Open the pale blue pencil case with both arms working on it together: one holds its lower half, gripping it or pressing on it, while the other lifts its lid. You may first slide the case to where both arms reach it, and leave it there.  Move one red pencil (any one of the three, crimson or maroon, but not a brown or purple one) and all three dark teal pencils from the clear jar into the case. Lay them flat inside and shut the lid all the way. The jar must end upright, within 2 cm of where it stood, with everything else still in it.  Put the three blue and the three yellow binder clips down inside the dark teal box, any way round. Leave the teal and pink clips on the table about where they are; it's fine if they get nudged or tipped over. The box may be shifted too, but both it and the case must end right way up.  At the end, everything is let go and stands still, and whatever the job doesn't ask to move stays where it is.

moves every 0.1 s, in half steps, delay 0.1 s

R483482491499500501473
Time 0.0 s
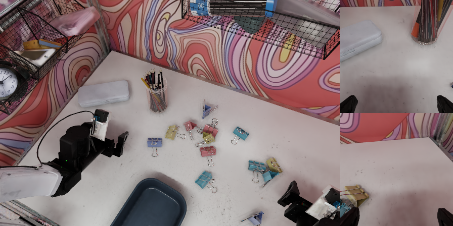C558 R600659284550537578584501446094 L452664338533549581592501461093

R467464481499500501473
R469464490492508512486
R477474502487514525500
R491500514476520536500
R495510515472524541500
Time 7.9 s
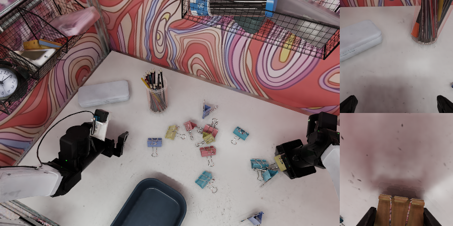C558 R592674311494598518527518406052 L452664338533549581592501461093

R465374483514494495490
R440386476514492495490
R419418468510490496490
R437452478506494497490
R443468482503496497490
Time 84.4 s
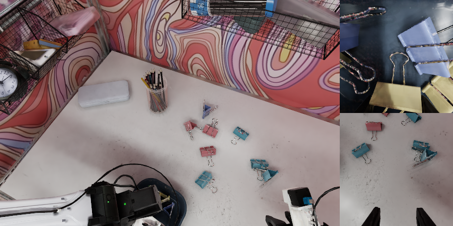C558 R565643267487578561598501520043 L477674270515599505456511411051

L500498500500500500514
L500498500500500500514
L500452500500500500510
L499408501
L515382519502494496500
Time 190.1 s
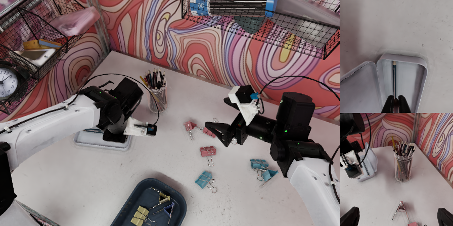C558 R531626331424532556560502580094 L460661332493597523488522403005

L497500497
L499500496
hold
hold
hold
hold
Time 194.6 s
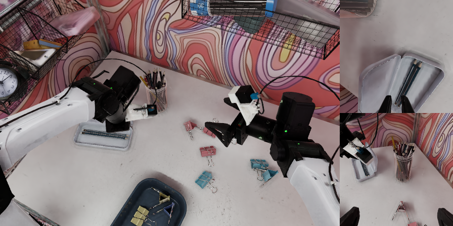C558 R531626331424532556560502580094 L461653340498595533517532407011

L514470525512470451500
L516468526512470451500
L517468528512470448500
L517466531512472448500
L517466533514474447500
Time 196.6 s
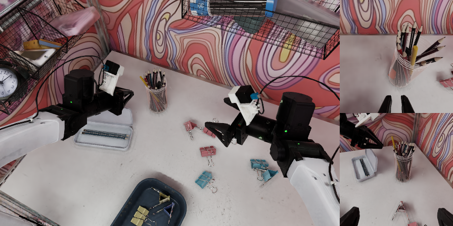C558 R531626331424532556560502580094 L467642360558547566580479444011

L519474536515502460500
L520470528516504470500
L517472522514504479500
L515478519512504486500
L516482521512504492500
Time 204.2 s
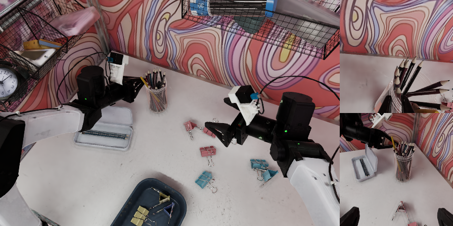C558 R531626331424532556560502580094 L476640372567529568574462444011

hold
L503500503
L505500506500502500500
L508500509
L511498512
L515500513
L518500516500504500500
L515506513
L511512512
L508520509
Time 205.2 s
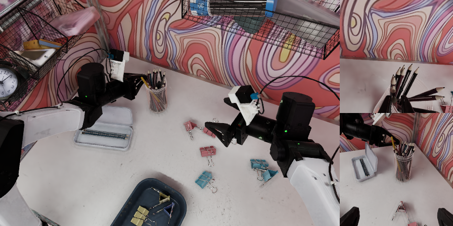C558 R531626331424532556560502580094 L477637373568527568573463442011

L508522509
L508520509
L510520508
L508518506
L506512500
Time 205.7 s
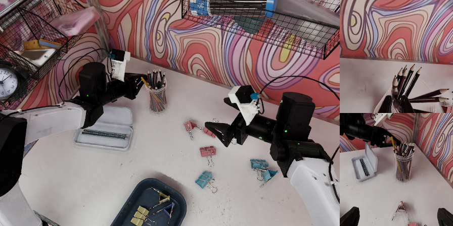C558 R531626331424532556560502580094 L478639374568528568573463443011

L506504500
hold
hold
hold
hold
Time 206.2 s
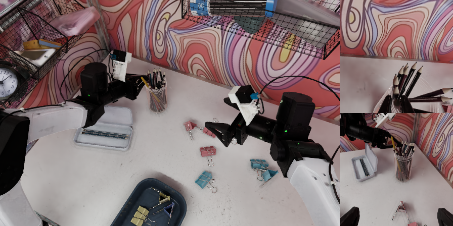C558 R531626331424532556560502580094 L478640374568529567573462443011

L500500500500500500490
L500500500500500500490
L500500500500500500493
L500500500500500500494
L500498500500500500494
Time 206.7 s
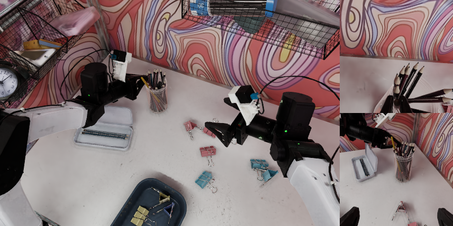C558 R531626331424532556560502580094 L478640374568529567573462443007

hold
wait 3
L498476504
L495452507
L491418511503496503495
L485384513507490505495
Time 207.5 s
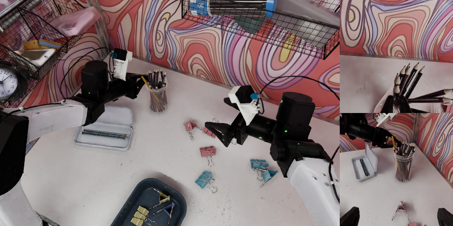C558 R531626331424532556560502580094 L479640375568532566573461444006

L478356514509476510495
L472336517512462513495
L471338516510452518495
L464354514507446520495
L454372515502440520495
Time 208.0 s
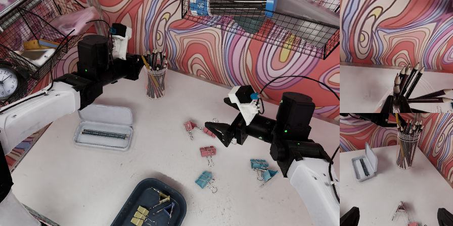C558 R531626331424532556560502580094 L479619378556537574583468453006

L444380513499436520495
L440380511500434518495
L440384514500434518495
L443404517498438518495
L440426517493440519495
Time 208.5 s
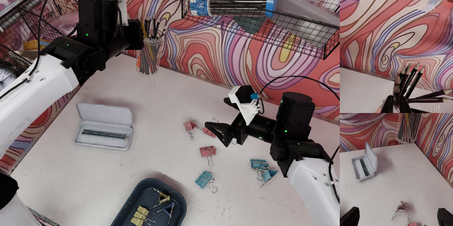C558 R531626331424532556560502580094 L477592381527538588595478480006

L437452505490458522495
L438464494489474524495
L445490472484490530495
L457504461484502539495
L464522451481510547495
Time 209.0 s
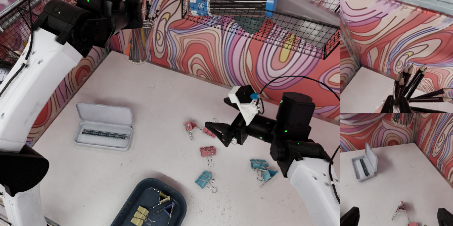C558 R531626331424532556560502580094 L473583381510545589599489494006

L466522447482516549495
L473514443485520546495
L478508439488524543495
L479510435488528543495
L479510435489528542495
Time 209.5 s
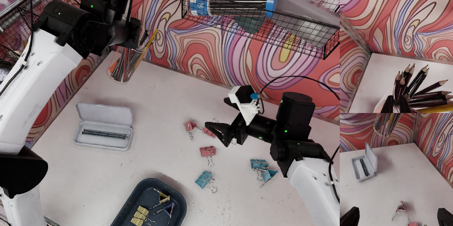C558 R531626331424532556560502580094 L471593373506562578597516480006

L479512438490530539495
L479520441490530539495
L480530442488532538495
L480536442488532538495
L482538444490534536495
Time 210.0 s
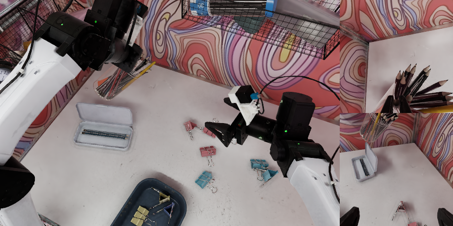C558 R531626331424532556560502580094 L470604362505574567584533457006

L480538445490534536495
L479542447490536533496
L477550448488536532496
L476534462493526525496
L481536464492526524496
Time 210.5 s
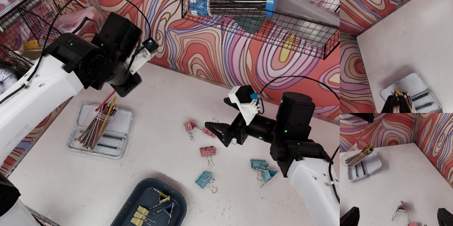C558 R531626331424532556560502580094 L469617352504582557564542435005

L484544461490528525496
L481536464492524521496
L477544459489526524496
L474550459488528522496
L475540463491524519496
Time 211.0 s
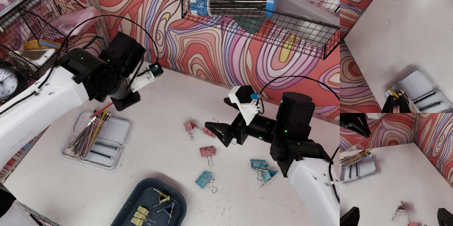C558 R531626331424532556560502580094 L469628347502587549546543422005

L475548461489526521496
L474552459486530521496
L474544462488524519496
L471550462486528521496
L471554462486530521496
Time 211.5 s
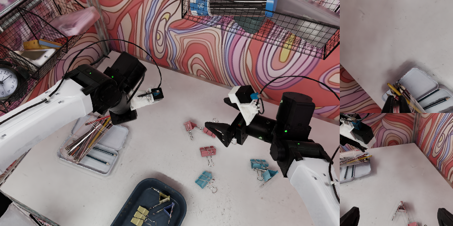C558 R531626331424532556560502580094 L466640341499592539527538412005

L472548466486526518496
L470550467488528516496
L473548473487528515496
L469554472485526516496
L473534479489518512496
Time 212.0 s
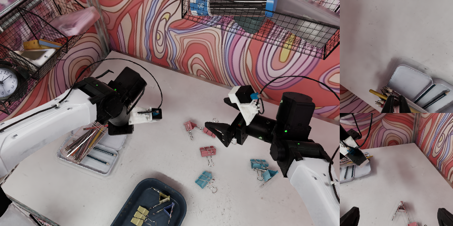C558 R531626331424532556560502580094 L464651335498595531507531405005

L474534480491516514496
L471538480489514512496
L470540479488514514496
L470540479488512514496
L470538482489508512496
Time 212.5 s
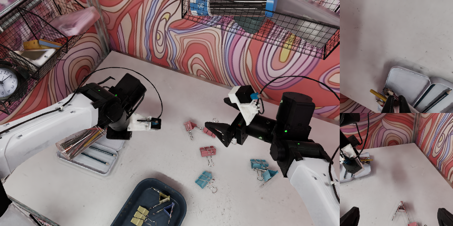C558 R531626331424532556560502580094 L464655333497596528495528404005

L470538482488506511496
L468538480487506512496
L468538480487506512496
L468536480487504512496
L468530480488502511496
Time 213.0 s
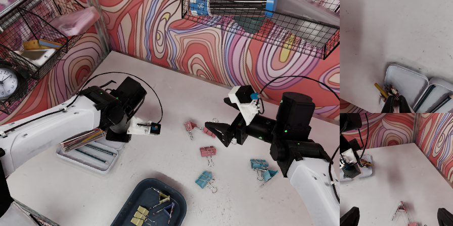C558 R531626331424532556560502580094 L463658332496596527488526404005

L468526480488498508496
L468522480488498508496
L471520480490496507496
L473520479488496508496
L473520479488496508496
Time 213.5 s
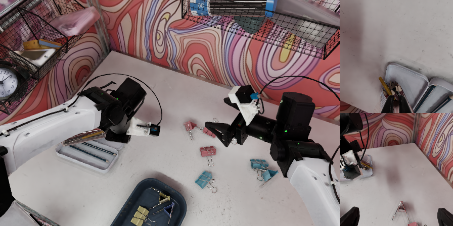C558 R531626331424532556560502580094 L463659332496596526486525404005

L474518480490496507496
L478514482491496505496
L485512484493496504496
L488508487494498503496
L493504490
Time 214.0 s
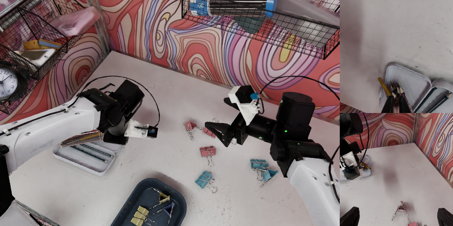C558 R531626331424532556560502580094 L460661331494597524487523404005

L496500493
L500498497
L503496500
L504496502
L506496503
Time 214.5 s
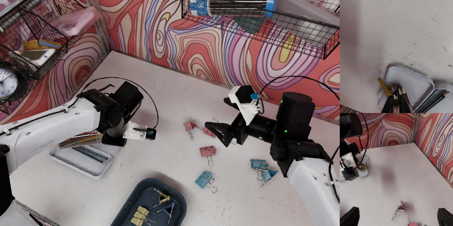C558 R531626331424532556560502580094 L459662330492597521487520403005

L506496503
L506496503
L506496503
L506496503
L506496503
L504496504
L506496503
L506496503
L504496504
L511494501
L518492500
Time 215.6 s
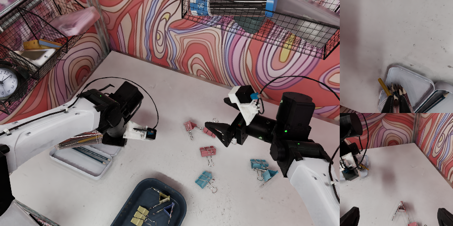C558 R531626331424532556560502580094 L459662330493597521487520403005

L526490498
L531486499
L533486500
L527490503
L520496504
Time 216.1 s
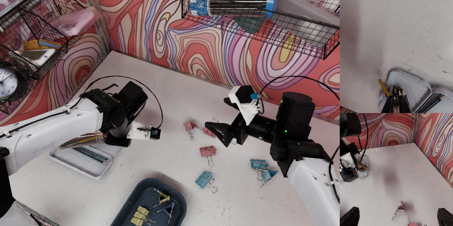C558 R531626331424532556560502580094 L463660329495598522489521403005

L518498505501500507496
L518498505501500507496
L519498507501500507496
L512500508503502506496
L507500510504502507496
